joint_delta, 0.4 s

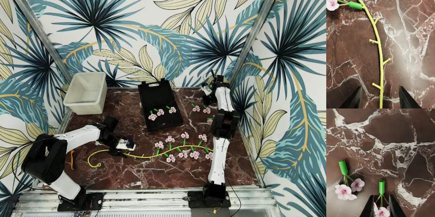R joints -12 147 139 -63 -10 -29, 564 -387 49, 32 11 -94, 33 -95 0, 23. L joints -22 96 53 -41 33 81, 232 111 39, -15 -53 -83, -97 26 1, 54. Camera -99 -74 880, 60 -2 -80, -2 -100 1

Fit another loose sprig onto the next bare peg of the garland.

R502501453546508505501 L453537521506500516501
